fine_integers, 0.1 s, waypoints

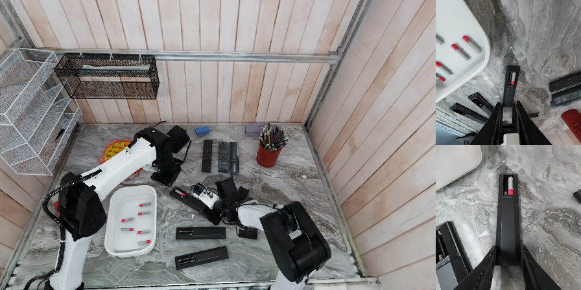R 314 -71 23, 33 55 -76, 86 -51 0, 40. L 365 55 120, 6 -4 -100, 91 -40 7, 26. Camera -86 -97 879, 64 -1 -77, 2 -100 3
31381,-7113,2280,-23166,-13266,-8485,4016,36523,5495,11953,25809,16777,398,2559

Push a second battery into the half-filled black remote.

31344,-7135,2251,-23118,-13284,-8494,2836,35232,7663,12337,25140,18232,172,2690
